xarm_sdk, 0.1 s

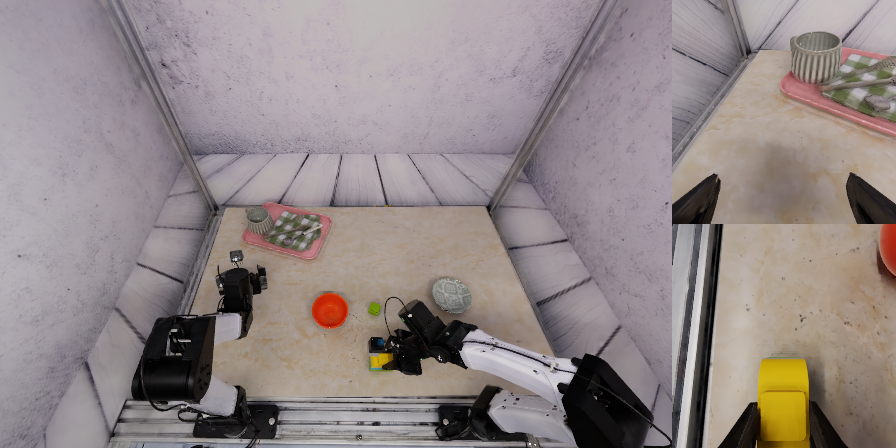R 137 -79 59, -1 56 -83, 100 1 -1, 31. L 386 351 97, 87 26 -42, 25 -96 -8, 88. Camera -95 51 895, 65 1 -76, 1 -100 0
right.set_servo_cartesian([136.8, -79.3, 58.9, -179.5, -34.1, 90.3])
right.set_gripper_position(299)
left.set_servo_cartesian([386.4, 351.4, 96.8, -168.9, -64.6, 4.5])
left.set_gripper_position(850)

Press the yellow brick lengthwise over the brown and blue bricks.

right.set_servo_cartesian([139.3, -73.4, 60.8, -180.1, -35.4, 91.1])
right.set_gripper_position(0)
left.set_servo_cartesian([386.4, 351.5, 97.1, -168.9, -64.6, 4.6])
